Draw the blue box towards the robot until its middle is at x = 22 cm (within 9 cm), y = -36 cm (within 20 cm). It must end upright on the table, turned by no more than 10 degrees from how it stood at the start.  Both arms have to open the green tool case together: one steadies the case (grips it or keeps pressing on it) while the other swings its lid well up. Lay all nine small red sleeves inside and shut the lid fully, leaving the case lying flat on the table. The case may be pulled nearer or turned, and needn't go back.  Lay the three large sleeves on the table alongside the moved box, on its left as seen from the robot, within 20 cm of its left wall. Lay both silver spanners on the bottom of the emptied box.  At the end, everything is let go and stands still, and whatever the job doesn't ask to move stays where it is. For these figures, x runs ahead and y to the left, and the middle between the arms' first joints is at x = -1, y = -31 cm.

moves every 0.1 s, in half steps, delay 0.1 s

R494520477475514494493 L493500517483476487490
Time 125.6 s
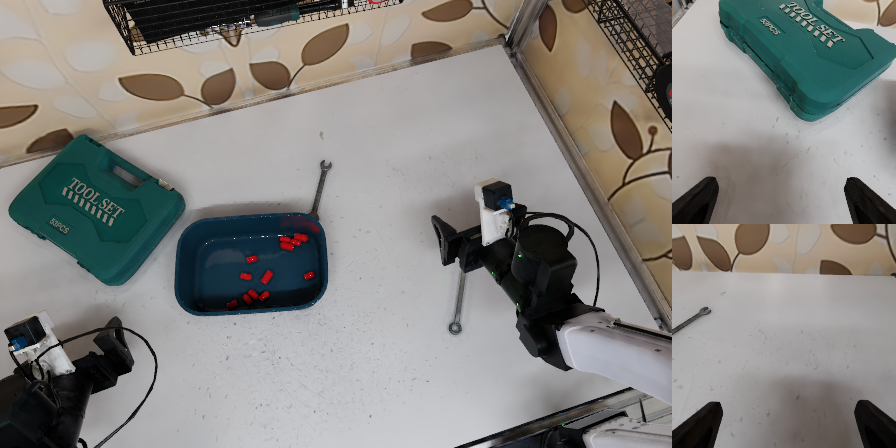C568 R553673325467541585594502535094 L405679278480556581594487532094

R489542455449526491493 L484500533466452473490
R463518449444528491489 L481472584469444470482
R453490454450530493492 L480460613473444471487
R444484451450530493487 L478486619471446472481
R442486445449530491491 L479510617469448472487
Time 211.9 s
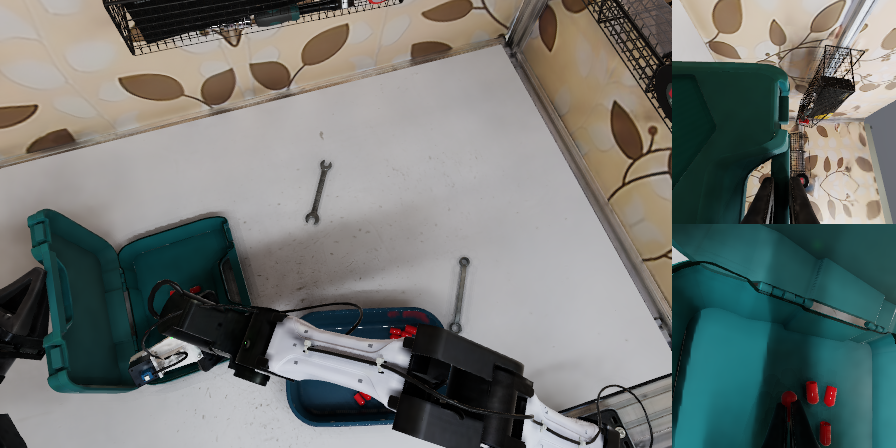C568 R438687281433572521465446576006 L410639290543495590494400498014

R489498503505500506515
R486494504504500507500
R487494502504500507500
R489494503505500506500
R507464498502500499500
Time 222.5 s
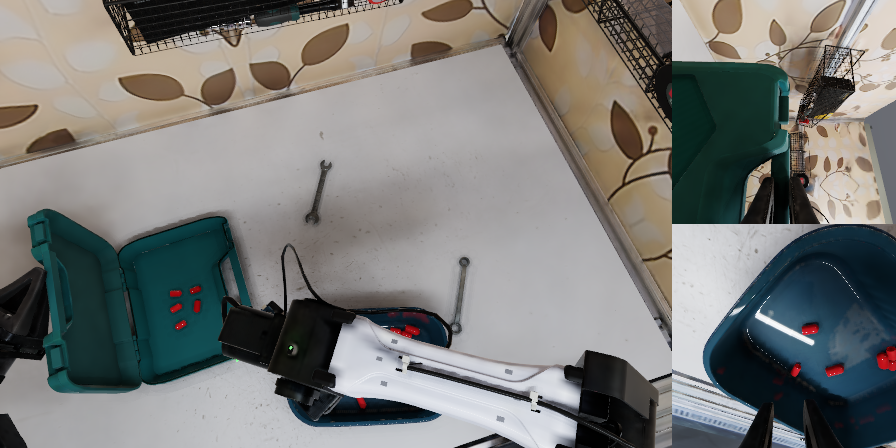C568 R501670257508599490571501570022 L410639290543495590494400498014

R573526472487516481500
R548510481493508489500
R524488491496504499500
R505472497498504506500
R505470497498502506500
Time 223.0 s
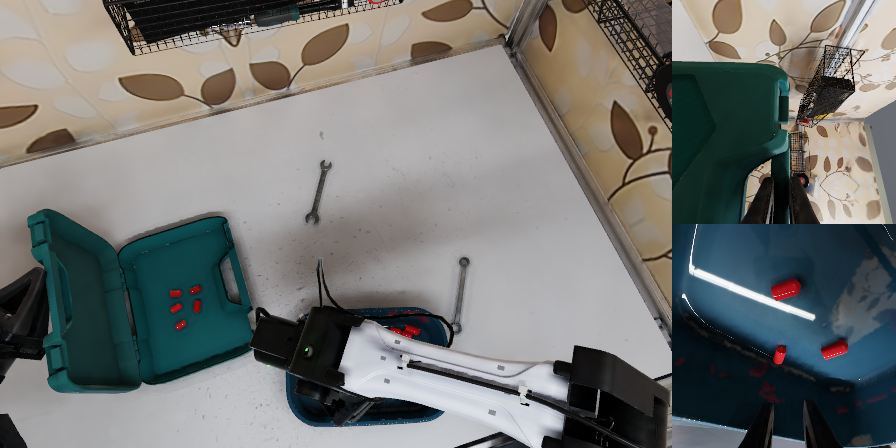C568 R511678253518597482577497564022 L410639290543495590494400498014

R509470497
R510470495
R511474497
R513484498
R513494498
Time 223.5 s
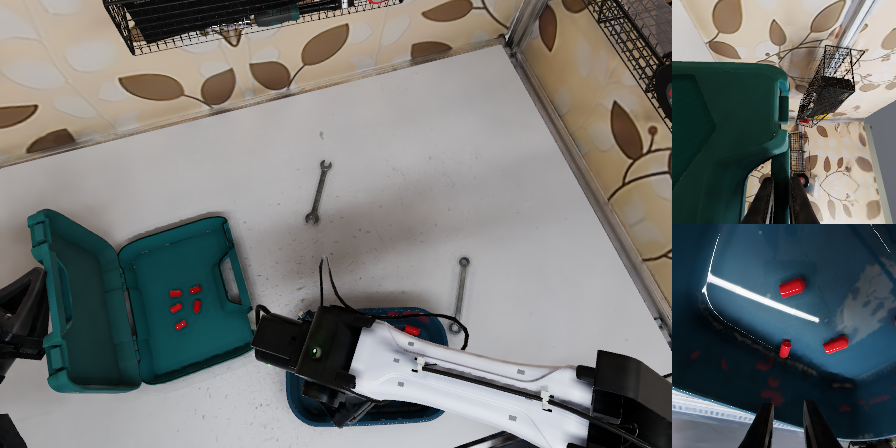C568 R511674253514597483578500563022 L410639290543495590494400498014

R509500499
R504500499
hold
hold
hold
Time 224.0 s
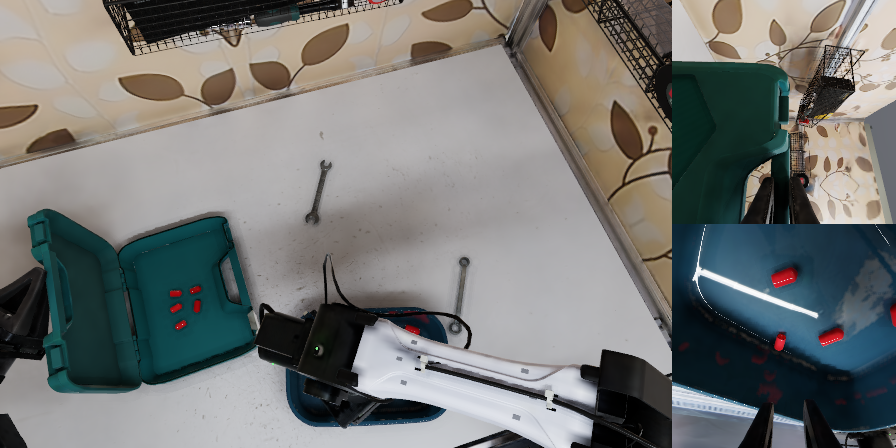C568 R512674253516597482578499563022 L410639290543495590494400498014

hold
R483528501502500507500
R470554503505500512500
R475576501503500509500
R481586500501500504500
R487580500
R492572500501500498500
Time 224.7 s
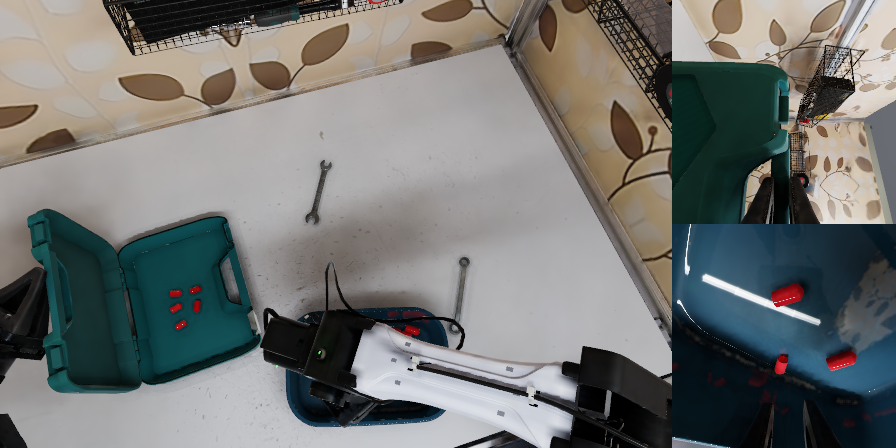C568 R512684253515597482578500563022 L410639290543495590494400498014

R492556498501500498500
R494546498
R496536499
R497528497
R494522498
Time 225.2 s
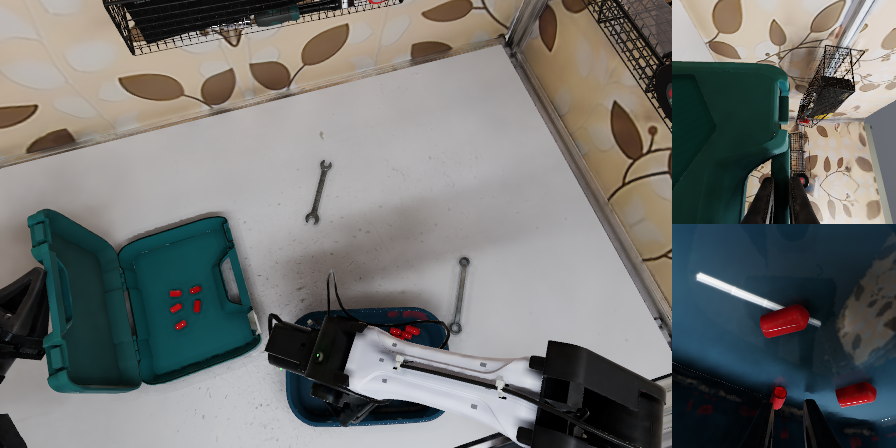C568 R512689253515597482578500563022 L410639290543495590494400498014

R494520498
R496520499
R497520497
R499518498
R499512498
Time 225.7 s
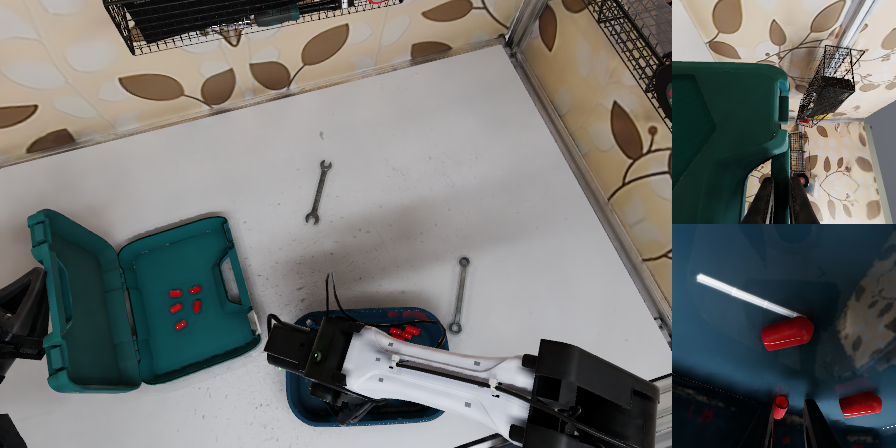C568 R512690253515597482578500562022 L410639290543495590494400498014

R499504498
hold
hold
hold
R500500500498500499485
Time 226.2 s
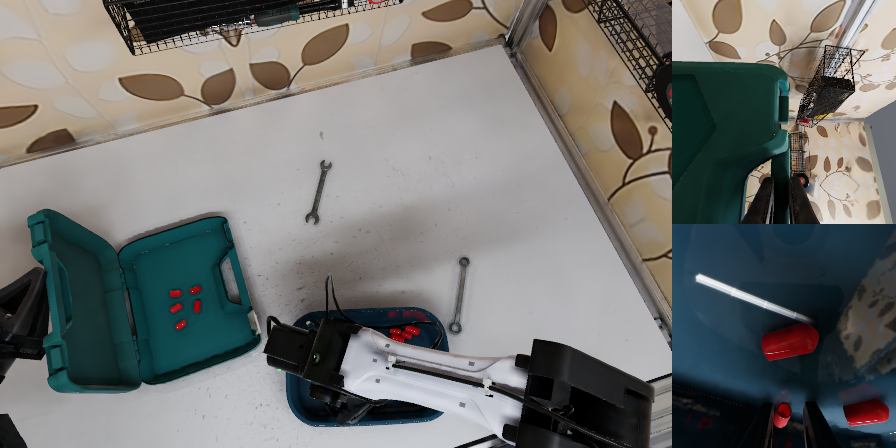C568 R512691252515597482578500562022 L410639290543495590494400498014

R500500500498500499485
R500500500498500499494
hold
hold
hold
R504454501502500501494
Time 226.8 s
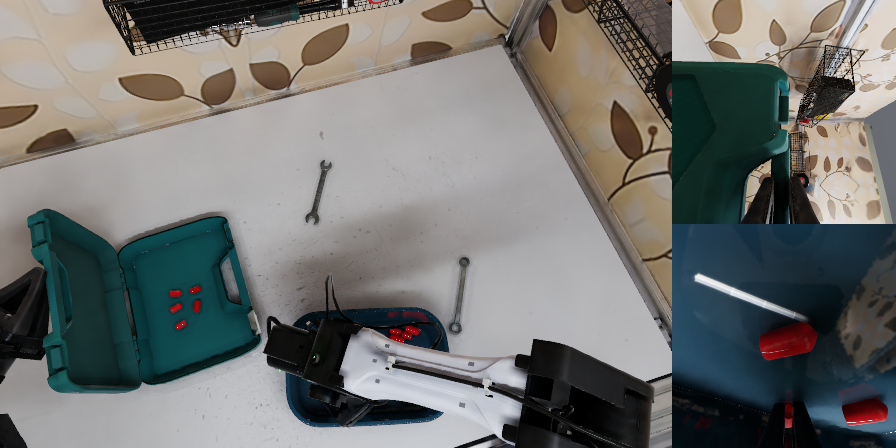C568 R512691252516597482578499562006 L410639290543495590494400498014

R508406500504500501494
R476364511515498526500
R441334522526498552500
R395360535531496564500
R364402548531498562497
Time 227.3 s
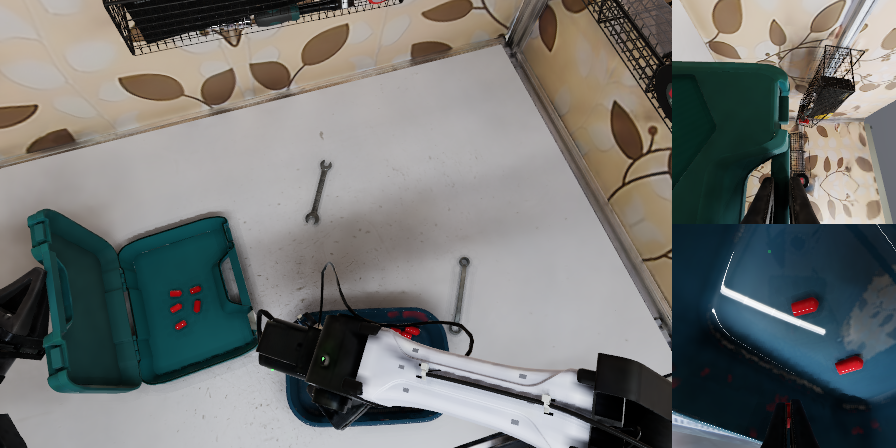C568 R506675253502599487577507563003 L410639290543495590494400498014

R338454559531498556497
R324484563530498551497
R317492565530498551497
R311486566531498556497
R303470570534498561497
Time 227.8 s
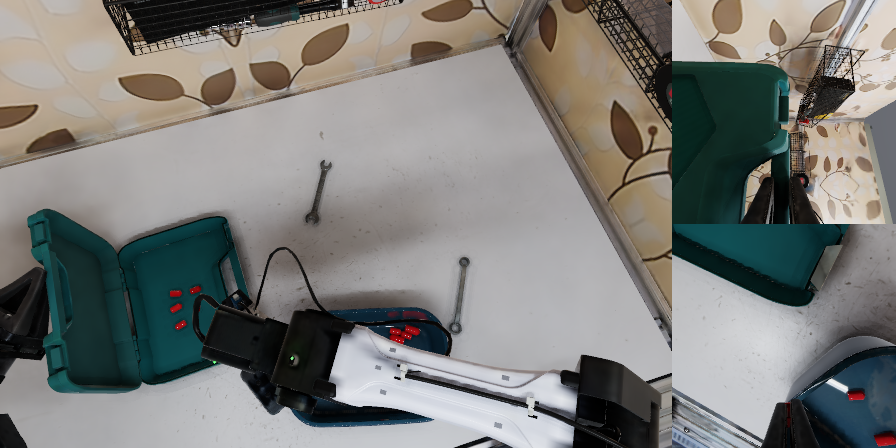C568 R478671262474597500572520567003 L410639290543495590494400498014

R294458571536498565497
R309468565533498562497
R329480559531500557497
R376516544523500541497
R410542535518500529497
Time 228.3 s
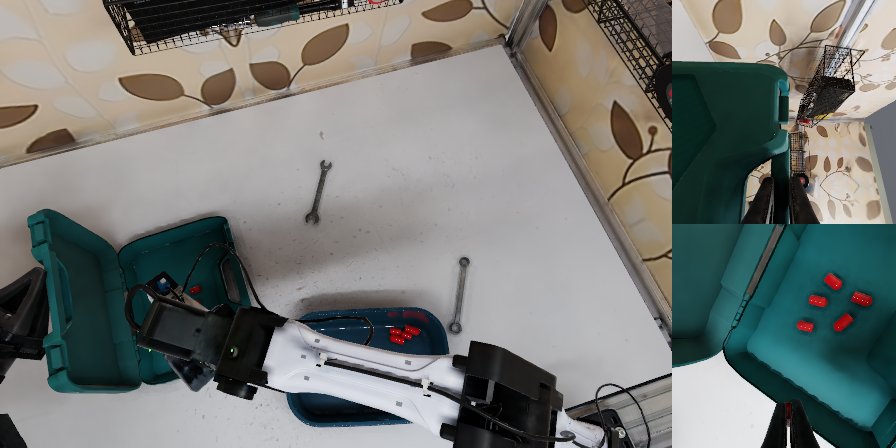C568 R446676271448585511564530571003 L410639290543495590494400498014

R446544525515502519497
R465536519512502516497
R476520516510502514497
R483516514510502509497
R483506514510502509521
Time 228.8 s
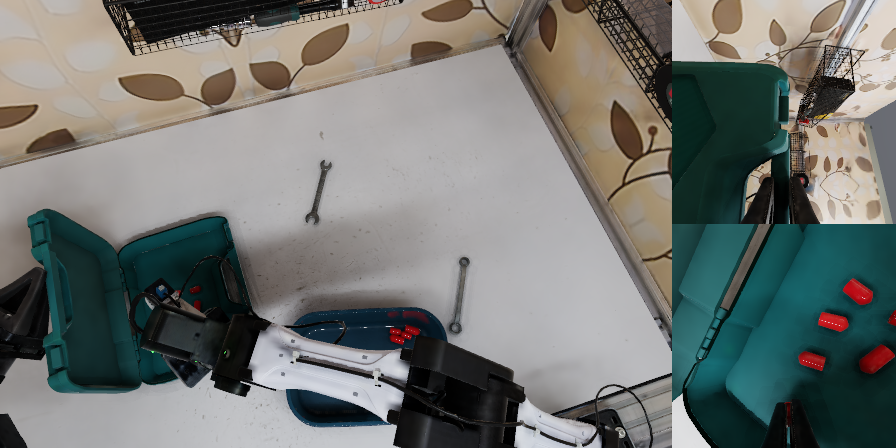C568 R441689273445583513563531572003 L410639290543495590494400498014

R488498513510502509521
R488494511510502507515
R494496513509502505500
R496496511507502504500
R496496511507502504500
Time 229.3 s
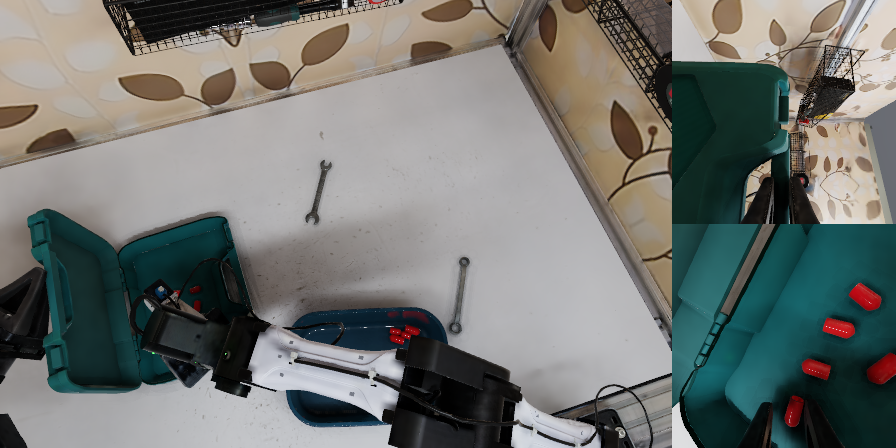C568 R439690273443581514562531572023 L410639290543495590494400498014

R515458505505500497500
R539420497502500488500
R564370490504496487500
R579318487509492492500
R605312486514486496500
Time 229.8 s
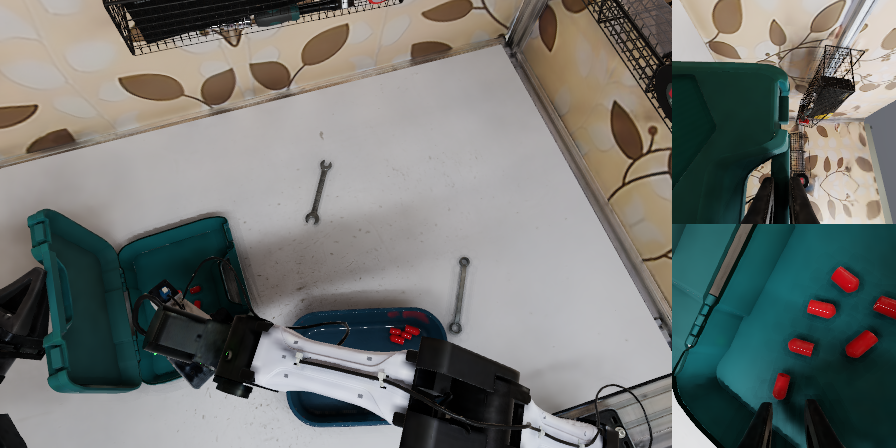C568 R445685272449585514563526573023 L410639290543495590494400498014

R636340485516480490500
R673412482516478476500
R690470481516476463500
R689494484516478463505
R676486491515480471505
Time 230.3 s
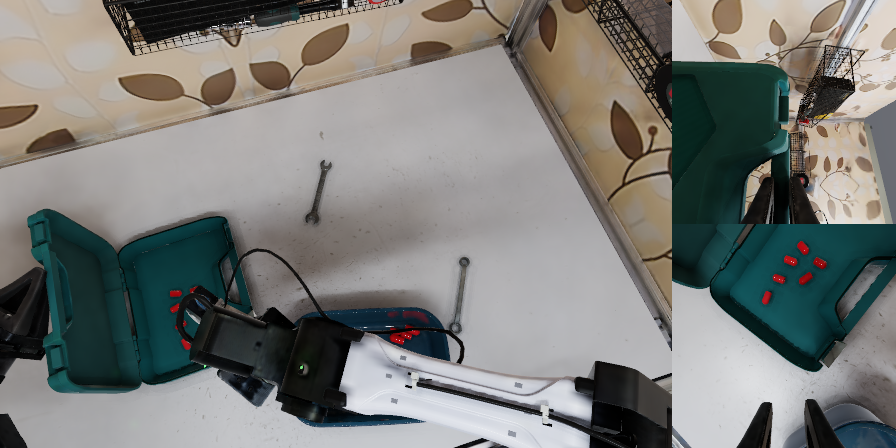C568 R477667267461591515554510583026 L410639290543495590494400498014

R633482497515484486500
R596486500513488498500
R567520500507494496500
R555552498502498492500
R529534502
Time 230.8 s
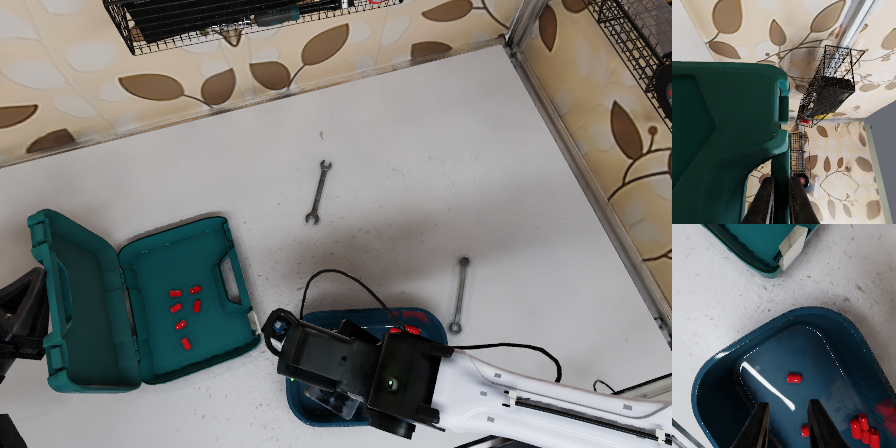C568 R499671264470594516548500588028 L410639290543495590494400498014

R508504507
R490478512503502511500
R488476513503502511500
R493478510501502509500
R495478509502502507500
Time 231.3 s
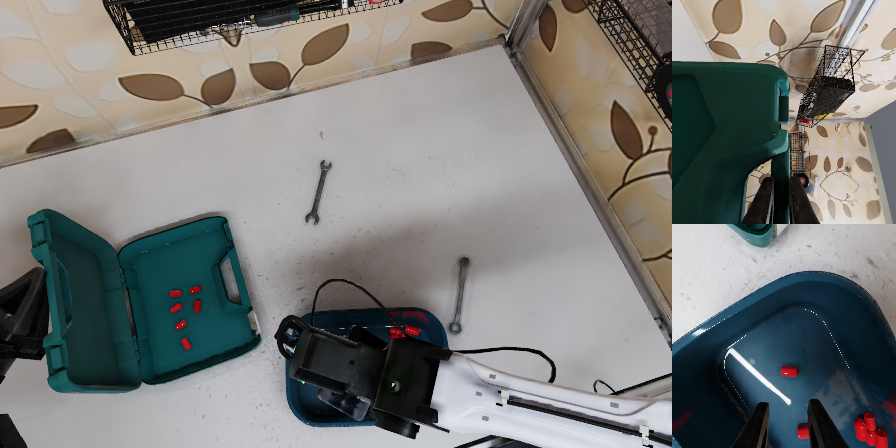C568 R502676264473595516548499588028 L410639290543495590494400498014

R496478505502500507500
R495480503500500506500
R495484503
R496492501
R496496499
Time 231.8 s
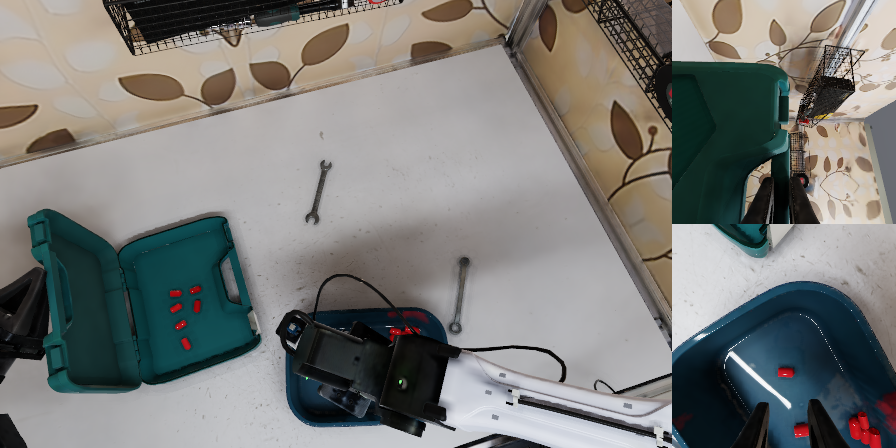C568 R502674265471594517548499587028 L410639290543495590494400498014

R497496497
R497496497
R496496499
R496496499
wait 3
R502502499
hold
hold
R489520503503500505500
R475538507505500512500
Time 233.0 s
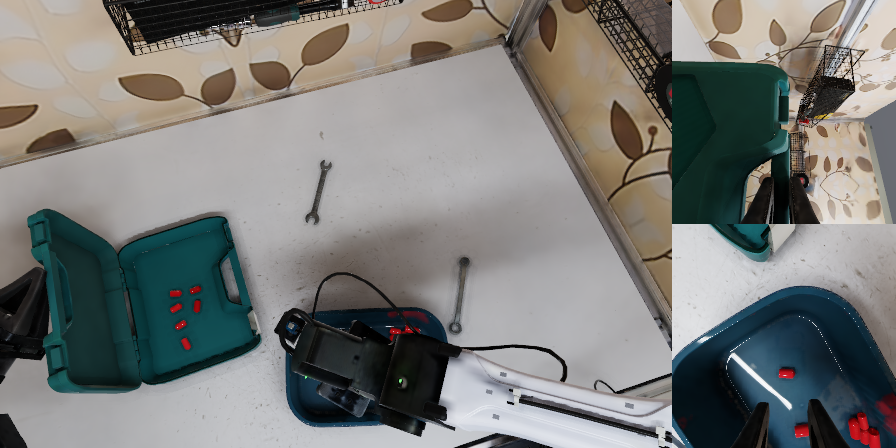C568 R501674265470594517548500588028 L410639290543495590494400498014

R482566505503500509500
R498592499500500500500
R506594495
R507580496499500496500
R505560497499500496500
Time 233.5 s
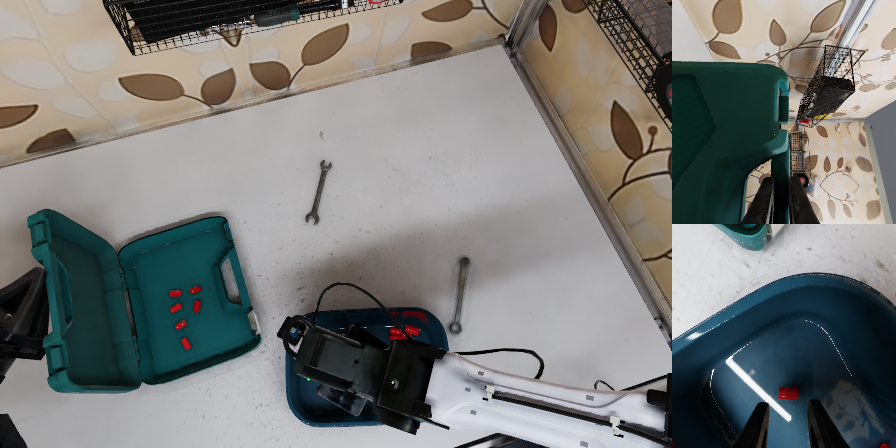C568 R500684265468593518548500587028 L410639290543495590494400498014

R505550497
R507542498
R510536495
R509530497
R509528497
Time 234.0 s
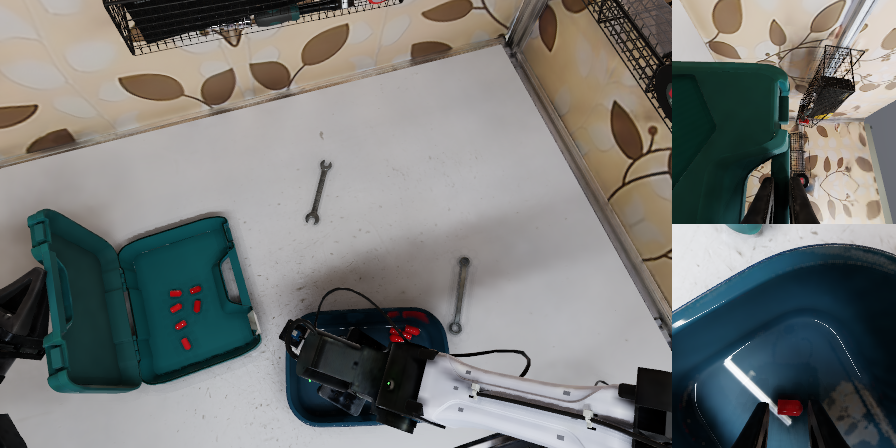C568 R500688265468593518548500587028 L410639290543495590494400498014

R512528495498500493500
R512528495498500493500
R512524495498500493500
R507514496
R502504499
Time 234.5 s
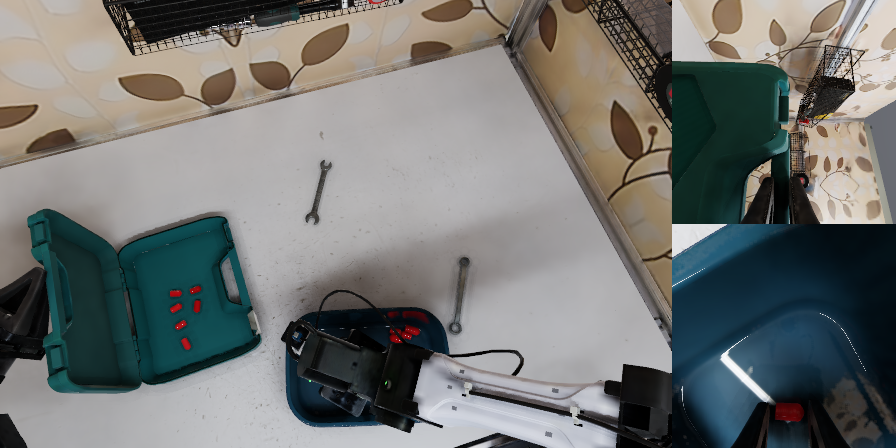C568 R501691265470594517548500587028 L410639290543495590494400498014

hold
hold
hold
R500502500500500500485
R500502500500500500485
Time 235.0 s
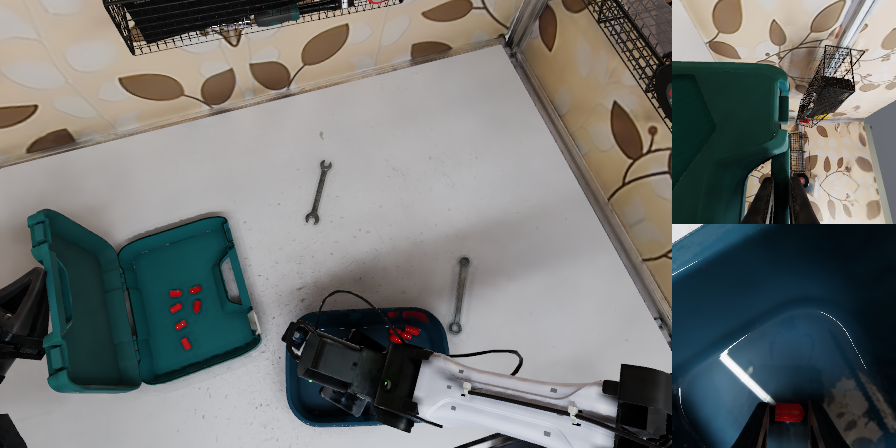C568 R501691265470594517548500587025 L410639290543495590494400498014

R500502500500500500492
hold
hold
hold
R520462489492512493485
R539422481483526488485
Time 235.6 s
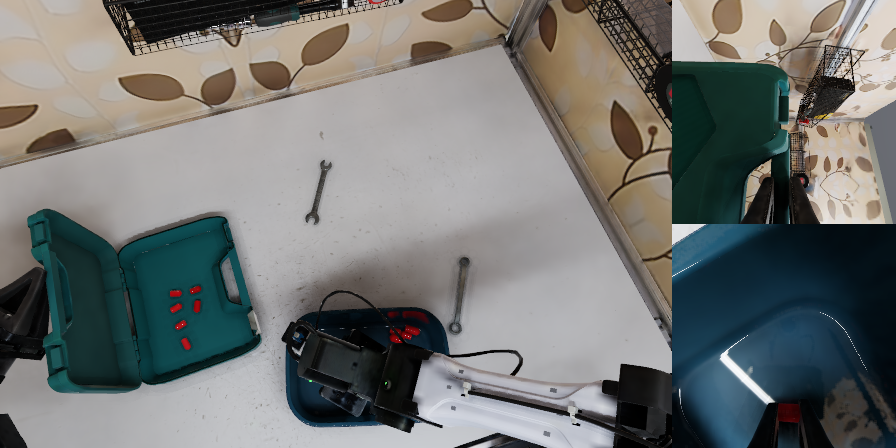C568 R501691265470594517549500587013 L410639290543495590494400498014

R509370492478542504489
R462328509481552528489
R408360526481560534489
R384414538475562528490
R372474542470564516490
